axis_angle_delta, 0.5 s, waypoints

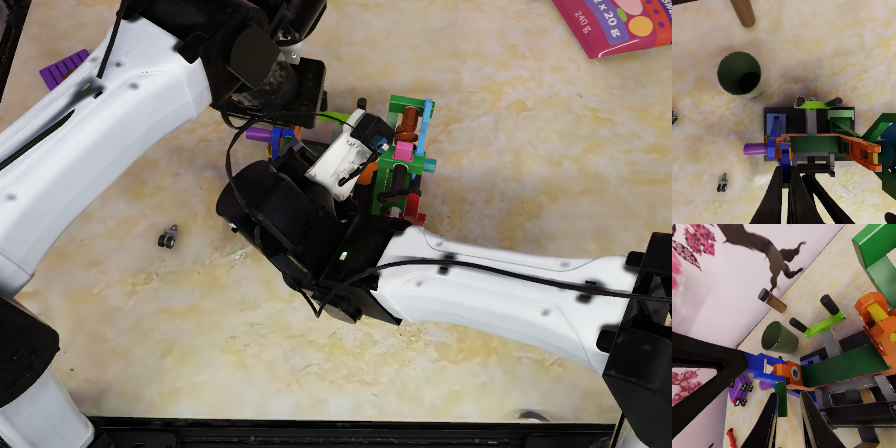R 335 61 153, 90 12 -42, -23 -68 -69, 22. L 375 76 198, 42 -10 -90, -22 -98 0, 7. Camera -2 12 712, 41 1 -91, 1 -100 -1

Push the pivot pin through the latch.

right position: -2.1 0.1 0.9; rotation: 0.43 -0.07 0.90 2.4; gripper: 2.2
left gripper: 0.0
